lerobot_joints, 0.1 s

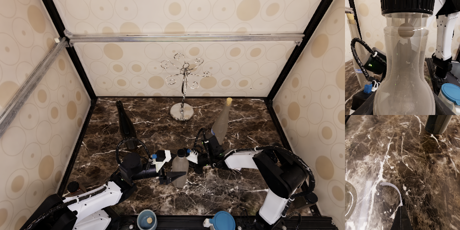R joints 35 103 44 10 -40 -36, 258 6 52, 5 82 -57, 100 -6 -1, 0. L joints -40 63 16 46 42 2, 177 24 224, 17 -98 -2, -98 -17 0, 64. Camera -127 54 899, 63 0 -77, 1 -100 0
{"right_j1.pos": 35.2, "right_j2.pos": 103.3, "right_j3.pos": 44.1, "right_j4.pos": 10.0, "right_j5.pos": -39.7, "right_j6.pos": -35.9, "right_grip.pos": 0, "left_j1.pos": -40.1, "left_j2.pos": 63.0, "left_j3.pos": 15.9, "left_j4.pos": 45.8, "left_j5.pos": 42.4, "left_j6.pos": 1.8, "left_grip.pos": 67}

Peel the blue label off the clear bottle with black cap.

{"right_j1.pos": 34.6, "right_j2.pos": 101.4, "right_j3.pos": 44.2, "right_j4.pos": 6.5, "right_j5.pos": -41.3, "right_j6.pos": -37.7, "right_grip.pos": 0, "left_j1.pos": -40.1, "left_j2.pos": 63.0, "left_j3.pos": 15.9, "left_j4.pos": 45.8, "left_j5.pos": 42.4, "left_j6.pos": 1.8, "left_grip.pos": 24}
